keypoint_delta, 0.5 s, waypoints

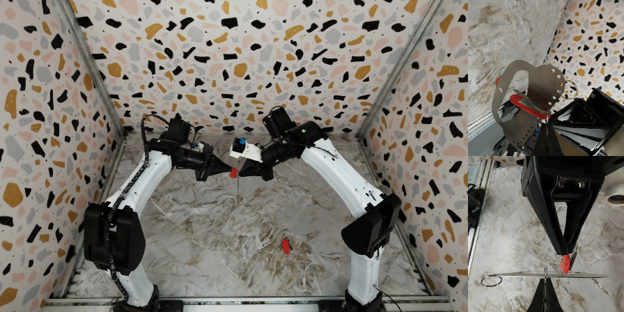R 43 617 447, -69 72 -2, 1 4 100, 2. L -5 621 468, 91 41 6, 36 -85 39, 2. Camera 875, 2 77 64, 100 -2 0

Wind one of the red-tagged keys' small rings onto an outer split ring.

R500500500500500504500500495 L498495495502494500507487502
